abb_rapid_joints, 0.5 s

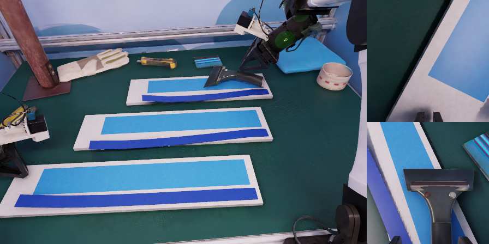R joints -6 127 104 -51 -41 -66, 492 -243 93, 26 63 -73, 92 -40 -3, 53. L joints 16 88 45 -53 16 77, 209 317 29, -2 -29 -96, -87 -47 16, 9. Camera -98 -37 462, 70 -2 -71, -6 -100 -3
T_ROB_R: MoveAbsJ [-5.9,127.2,104.4,-51.2,-40.7,-66.4], vmax, fine, tool0;
T_ROB_R: g_MoveTo 52.8;
T_ROB_L: MoveAbsJ [15.9,88.1,44.6,-52.6,16.0,76.9], vmax, fine, tool0;
T_ROB_L: g_MoveTo 9.1;

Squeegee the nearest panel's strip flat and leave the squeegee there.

T_ROB_R: MoveAbsJ [-7.2,128.7,103.6,-46.4,-44.7,-66.5], vmax, fine, tool0;
T_ROB_R: g_MoveTo 53.6;
T_ROB_L: MoveAbsJ [15.9,88.6,44.1,-51.0,16.1,76.5], vmax, fine, tool0;
T_ROB_L: g_MoveTo 8.3;
